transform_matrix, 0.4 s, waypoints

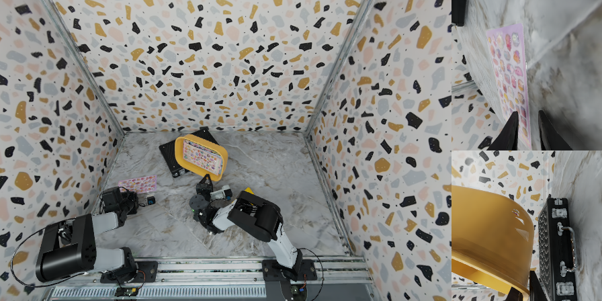R 343 17 133, 99 -10 -3, -3 -1 -100, 6. L 307 367 21, 74 5 -67, -66 -8 -74, 24. Camera -123 -52 880, 64 -1 -77, -1 -100 1
right matrix: -0.096 -0.029 0.995 0.343 -0.995 -0.012 -0.096 0.017 0.014 -1.000 -0.028 0.133; gripper: 0.006
left matrix: 0.094 -0.663 0.742 0.307 -0.995 -0.081 0.053 0.367 0.025 -0.744 -0.668 0.021; gripper: 0.024

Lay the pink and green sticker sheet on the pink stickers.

right matrix: -0.095 -0.028 0.995 0.343 -0.995 -0.010 -0.095 0.017 0.012 -1.000 -0.027 0.133; gripper: 0.000
left matrix: 0.375 -0.571 0.730 0.299 -0.855 -0.517 0.035 0.348 0.357 -0.638 -0.682 0.121; gripper: 0.025
